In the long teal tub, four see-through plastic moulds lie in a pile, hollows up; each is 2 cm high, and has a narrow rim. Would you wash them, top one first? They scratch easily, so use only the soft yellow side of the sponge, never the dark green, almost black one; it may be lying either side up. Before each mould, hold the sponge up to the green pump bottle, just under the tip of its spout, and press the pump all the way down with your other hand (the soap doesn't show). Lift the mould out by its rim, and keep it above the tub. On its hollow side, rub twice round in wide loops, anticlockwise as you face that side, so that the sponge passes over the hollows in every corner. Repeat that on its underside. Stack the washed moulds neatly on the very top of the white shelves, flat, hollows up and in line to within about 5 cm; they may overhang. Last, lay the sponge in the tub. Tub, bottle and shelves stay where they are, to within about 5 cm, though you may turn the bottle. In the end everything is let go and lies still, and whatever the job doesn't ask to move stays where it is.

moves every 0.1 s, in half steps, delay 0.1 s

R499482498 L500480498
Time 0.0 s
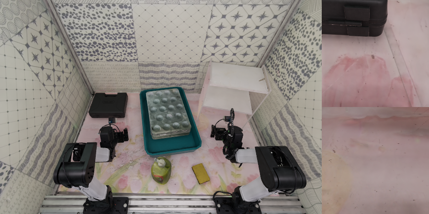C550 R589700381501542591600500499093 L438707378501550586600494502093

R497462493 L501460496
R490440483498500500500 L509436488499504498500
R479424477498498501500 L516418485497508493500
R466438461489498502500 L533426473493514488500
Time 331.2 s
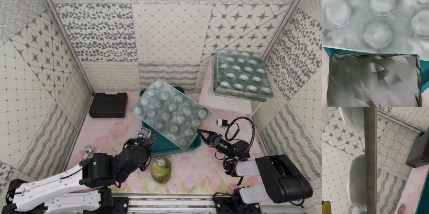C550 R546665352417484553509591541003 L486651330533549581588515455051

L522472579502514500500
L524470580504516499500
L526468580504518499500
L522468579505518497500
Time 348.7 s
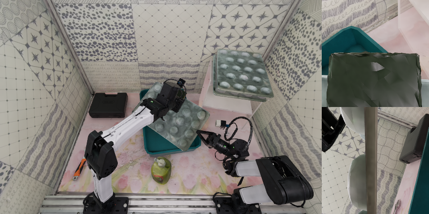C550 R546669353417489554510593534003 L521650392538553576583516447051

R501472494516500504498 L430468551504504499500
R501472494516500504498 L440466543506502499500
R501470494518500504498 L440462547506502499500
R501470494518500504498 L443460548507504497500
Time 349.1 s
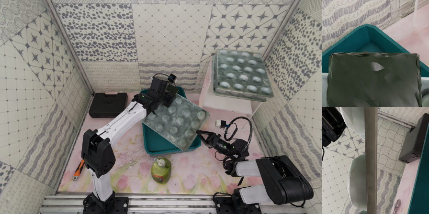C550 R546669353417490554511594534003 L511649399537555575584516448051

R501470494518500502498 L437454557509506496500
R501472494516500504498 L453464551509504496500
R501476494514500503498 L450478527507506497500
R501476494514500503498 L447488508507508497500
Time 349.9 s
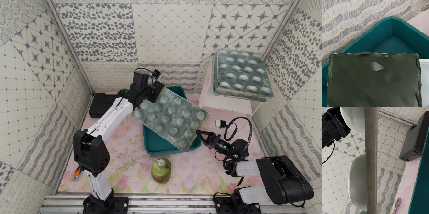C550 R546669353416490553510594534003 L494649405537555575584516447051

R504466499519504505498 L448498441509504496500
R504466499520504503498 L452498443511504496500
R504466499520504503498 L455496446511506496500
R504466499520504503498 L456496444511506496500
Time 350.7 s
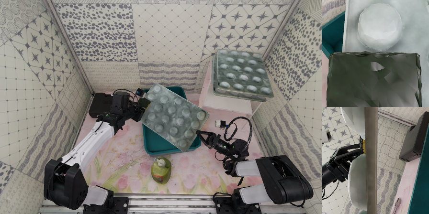C550 R546669353416490554510594534003 L475659382536556575584515448051

R501468494518500504498 L515490454511506496500
R499470494516500504498 L540486462511506496500
R500472492516498504498 L561484467509504496500
R500474492514498503498 L578490459507502496500
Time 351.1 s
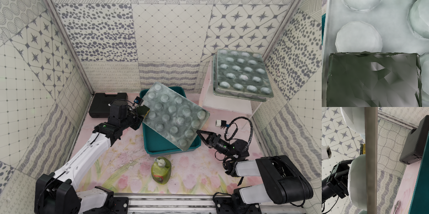C550 R546668353417489555511593535003 L476662374536554576583517447051

R498474489514496503498 L559488469507500496500
R496474489514496503498 L554488472508498494500
R496476489514496503498 L556488470508496494500
R498476489514496503498 L573490460506498493500
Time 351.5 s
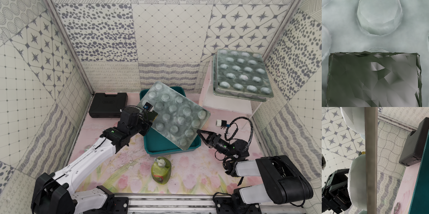C550 R547668354418489555511593535003 L486663367537554575582519446051

R498476491514496503498 L557490468504498493500
R498476491514496501498 L531470464504496493500
R498476491514498501498 L510448457504494493500
R499478494514498501498 L507430442504496493500
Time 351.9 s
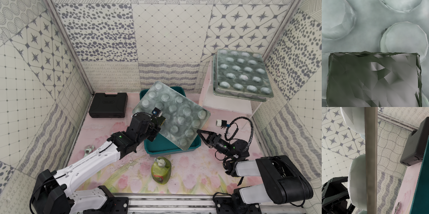C550 R546668353417488554510593536003 L494663361537554575582519446051

R501480496512500501498 L501420428506500491500
R502484499510502500498 L492418428507498489500
R502492500506502501498 L484416426510496486500
R501496502 L487424450510494486500
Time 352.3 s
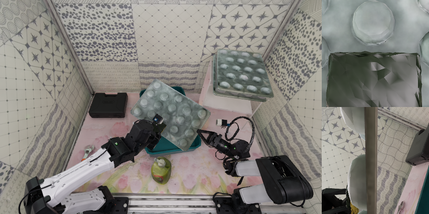C550 R546665352416485552509591540004 L495659348537557573580520444051

L485430449510492486500
L480434444508492485500
L480434436508494485500
L479432450508492483500
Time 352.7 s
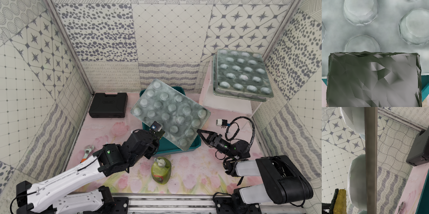C550 R546665352416484552509591541003 L493656337537557573579522443051

L478436462508490483500
L481446469508490483500
L484450472506492483500
R502496499 L485448476507492481500
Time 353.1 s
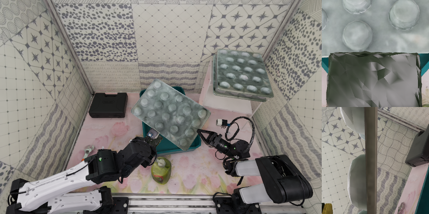C550 R546666353417485553509591540004 L490653329537556574579523443051

R500496498 L488446483507492481500
R500496498 L491448486507492481500
R500496498 L493450488507492481500
R500494498 L495450488505494481500
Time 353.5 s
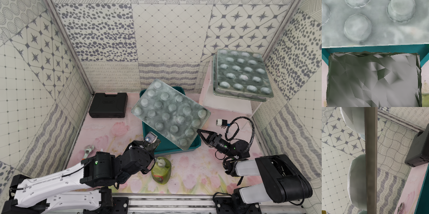C550 R546666353417485553509591540004 L489652324536556575580524444051

R501492496 L495450488505494481500
R501492496 L494450490505494481500
R501492496524504487498 L497454495505494481500
R499492496545508474498 L498456500505494481500
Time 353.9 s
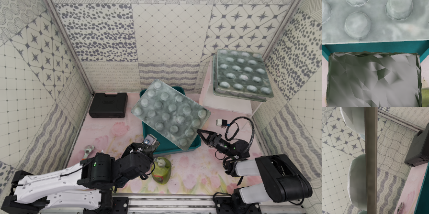C550 R546666353417485553509591540003 L488651322536555575580524445051

R499492496577514452498 L499456504505494481500
R501492496602520436498 L503456503505496481500
R501492496618524425498 L503456503503498480500
R501494496628526419498 L505456503503498480500
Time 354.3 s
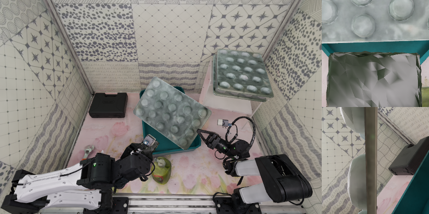C550 R546666353417485553530569566003 L487651322535555576581524446051

R500496498631526416498 L505462503502498482500
R500496498633528414498 L506476501503498486500
R500498498633528414498 L506488501502498492500
R500498498633528414497 L504496501
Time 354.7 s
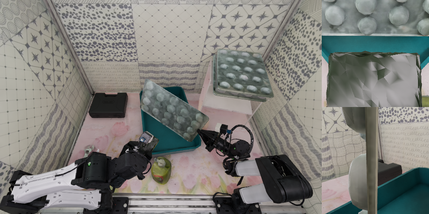C550 R546666353417485553554502584004 L487646322538552577583519447051

R500498498633528414498
R500498498633528414497
R499500498631528414497
R499500498631528414497
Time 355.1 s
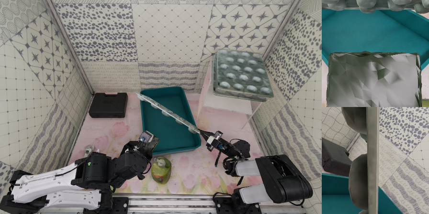C550 R546666353417485554548433556004 L488645322538551577583518447051

R500500498614524424497
R499502498597520437498
R499502498563514457497
R499502498537508474497
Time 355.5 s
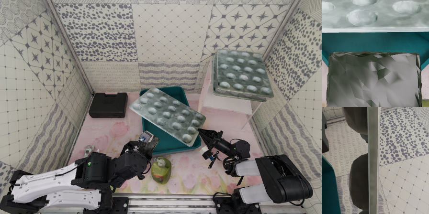C550 R546666353417484554522403505004 L488645322538551577583518447051

R499502498519504488498
R499502498508502494497
hold
hold
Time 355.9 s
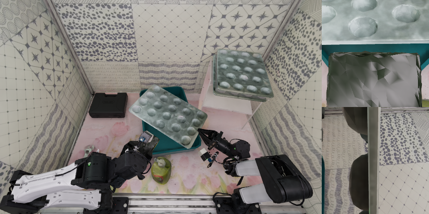C550 R546666353417484554514401493004 L488645322538551577583518447051

hold
hold
hold
R500506500
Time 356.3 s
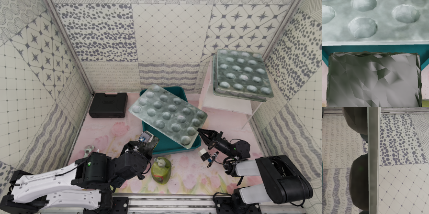C550 R546665353417484554514401491004 L488645322538551577583518447051

R500508500
R500508500
R500508500
R500508500
R500508500
R500506502
R500506502
R500506502
R500506502
R495484511498500500497 L507512516495498503500
R491464520 L515524532491496504500
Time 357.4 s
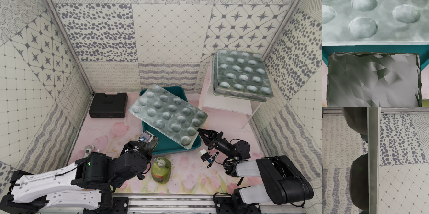C550 R546665352417483554514401491004 L488645322538551577583518447051

R483444535500504500497 L523532542488496505500
R478442550496508499497 L532536540487500503500
R474454560489510495497 L539536536485506503500
R484488552483510494497 L532522522490508498500
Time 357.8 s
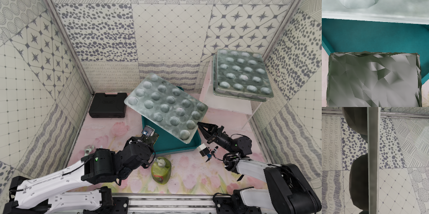C550 R543651355418476551516403481004 L488650329531556577586519453051

R484486552483512492497 L532518522491508496500
R481482553485514492497 L529516523491506496500
R473458555491514494497 L531524534490504498500
R481466545493512494497 L529520525492504498500
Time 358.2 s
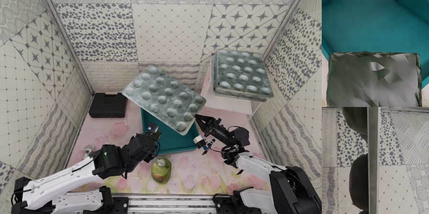C550 R540644360419476554515403481004 L490654334529560575586518452051

R486466542493514494497 L529518525493506496500
R484462541492516492497 L528520529493506496500
R479444544494518492497 L528526539490504498500
R485456536496516493497 L526522529492504498500
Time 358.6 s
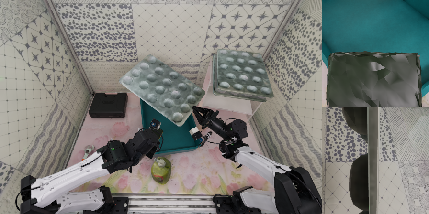C550 R536634365422475558515404478004 L492658339528563573586517453051

R497456532494520492497 L529524534492506498500
R501458531490524491497 L531524542491506496500
R501438531492526492497 L532530557491504496500
R504450526494522492497 L531520542493504494500
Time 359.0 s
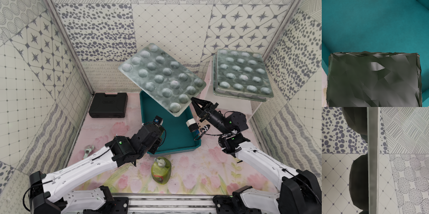C550 R534624368427473563513404475004 L494663345525567570587517453051

R524460520492526492497 L538514548494506492500
R541472520486532490497 L542512559492506492500
R552464516485536492497 L543520578490504491500
R540470512489528493497 L540508557494506490500
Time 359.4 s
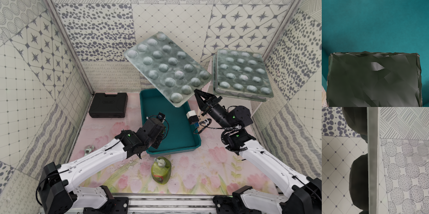C550 R538614370436473572510404473004 L496670353522572566587516453051

R551478510487528493497 L541506555496508491500
R561492512483532492497 L543502563496508489500
R569496512481534493497 L544506576494506490500
R582490511483538494497 L542518582492506490500
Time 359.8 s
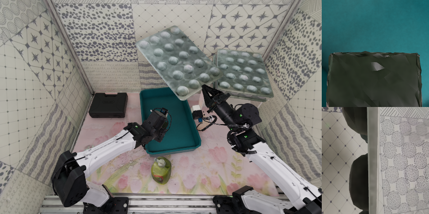C550 R545608370446475580507404474004 L499675362522575562587514453051

R590490511482542496497 L543520580492508492500
R582496511482538496497 L539514571494508490500
R584500512480540497497 L538516573494508490500
R587502514480540497497 L538522575494508490500
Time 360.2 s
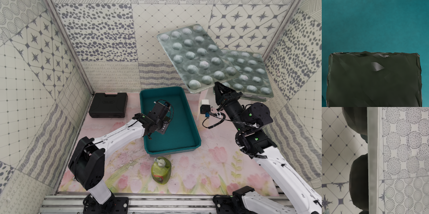C550 R557605370463478590503403478004 L503681374522579558587511452051

R573502513480534497497 L534518566496506491500
R578500510482538498497 L532526565494506490500
R582498509480540499497 L531530567494508490500
R568498506482534500497 L529520558496508491500
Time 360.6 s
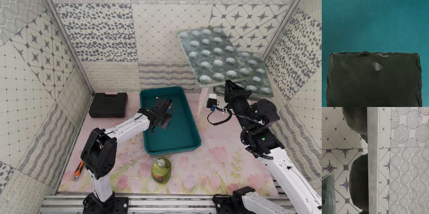C550 R568604372481484597500401483004 L506686383522581554587508452051

R577498506482538500497 L525530559494506490500
R578502508481540502497 L525538559494508490500
R564508509481532502497 L523526549496506491500
R563516511481532502497 L520536546496506493500
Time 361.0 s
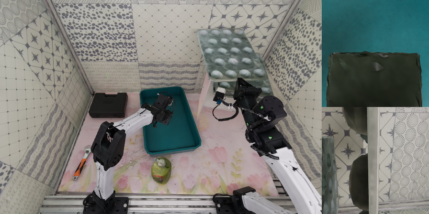C550 R579601373500488599499401488004 L507692392524582552587506451051

R561524510479532501497 L520540546496508493500
R559540512481532502497 L521546548498508491500
R553550509484528500497 L517556543498506491500
R534554506485518501497 L514538526498506491500
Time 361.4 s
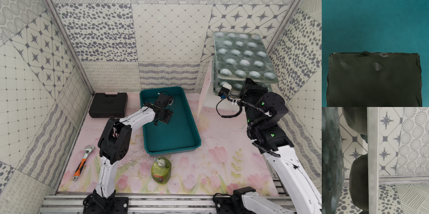C550 R588603374517493598499400493004 L508699398524583549587504451051

R519562507488510499497 L518516519500506492500
R510550502492504500497 L517500514502506492500
R506536499 L517496514502504492500
R505516497 L515496514502504492500
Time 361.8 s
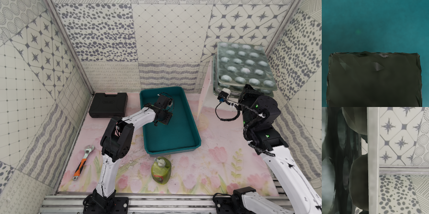C550 R591613375523499597498400500004 L508703399525584548587503450051

R505510497 L515496514502504492500
R505512497 L512500511501504494500
R504512499 L507502506
R504514499 L501504502
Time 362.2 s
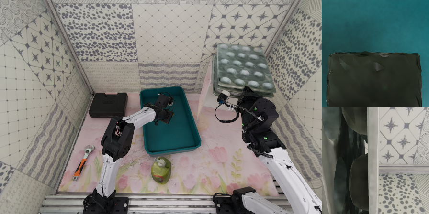C550 R591615374523498597499400499004 L510703400528583549586501449051

R504512501
R504510499
R502506499
R502502499498500500519
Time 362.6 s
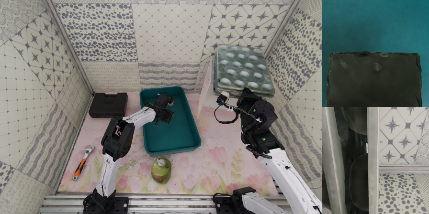C550 R591617374523498597499400498004 L510703401529583548586501448051

R502500500498500500519
R502498500498498500530
R501504502492498498517
R501508504490498498508
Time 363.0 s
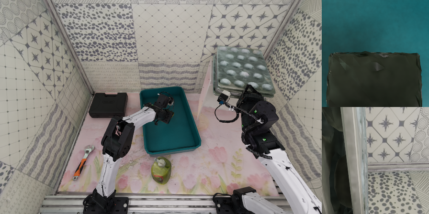C550 R591615374524495597500400494032 L510703401529583548586501448051

R499510504490498498500
R501512504490498498500
R501514504490498498500
R501514504490498498500
R501514504490498498500
R499514504490498498500
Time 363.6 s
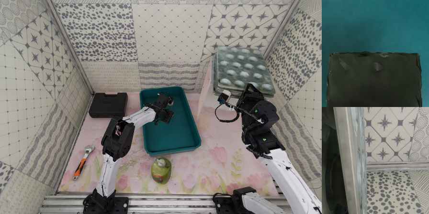C550 R592614374524494597500400494036 L510703401529583548586501448051

R497514503490498498500
R495516505490498498500
R495514505492498498500
R497510505
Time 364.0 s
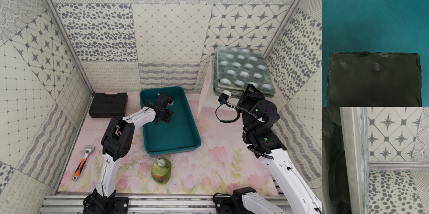C550 R592615374524497597499400497036 L510703401529583548586501448051

R497506503
R498502501
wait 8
R500508500
R500514500
R499518494
R498522489
R496524481
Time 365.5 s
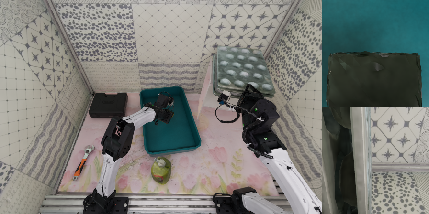C550 R592615374524498597499400498036 L510703401529583548586501448051

R495528476
R493528468
R495528462
R494524447
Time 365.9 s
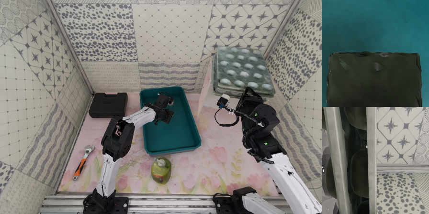C550 R590617370522498598499400498036 L510703401529583548586501448051

R495516435
R500512449
R505512460500508498500 L500512500
R507514469499508498500 L500526500
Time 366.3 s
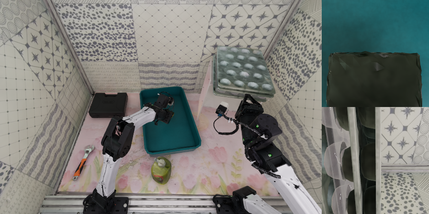C550 R587618362520497598500400497036 L510703401529583548586501448051

R504516466497506497500 L500538500
R504514464497506497500 L499548498
R505508468499508498500 L497548493
R506512475499508498500 L497542493
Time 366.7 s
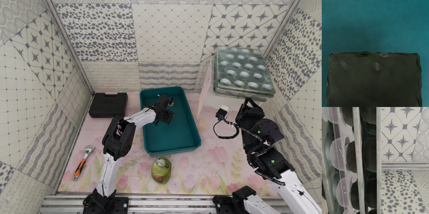C550 R586618357520497598500400497036 L511706401529582549586501448051

R507514479499508496500 L497534495
R507516479497508495500 L497532495
R508514483497506495500 L496530493
R506510483499506498500 L496532493
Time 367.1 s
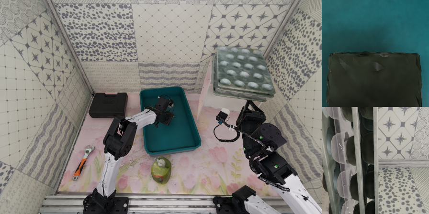C550 R586618354521497598500400497036 L511709402529582549586501448051

R508510481499506498500 L496534493
R504508482 L496532493
R507510487500506498500 L494528492
R508510494500506498500 L494524490
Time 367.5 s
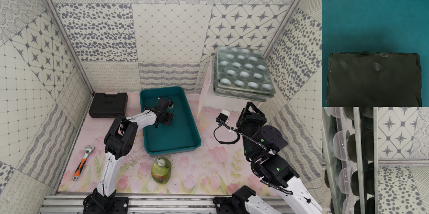C550 R586618352521497598500400497036 L511711402529582550586501448051

R509510496500506498500 L494520492498500501531
R507506496 L494520490496500501531
R507504496 L494520490496500501518
R505502495 L494516490
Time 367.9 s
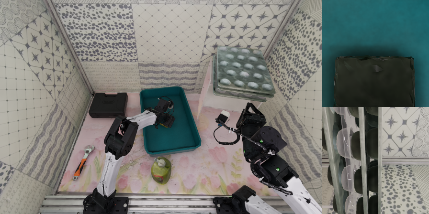C550 R586619351522498597499400498036 L511712401529582550586501448081

R505498497 L496512493
R502496499 L499506498
R500494500
R500496500
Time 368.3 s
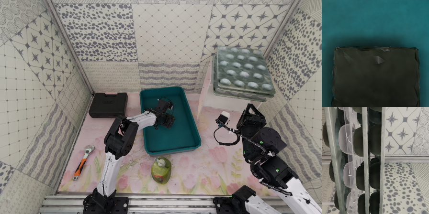C550 R587620351524497597498400498036 L510714401528583549586501449081

hold
hold
hold
hold
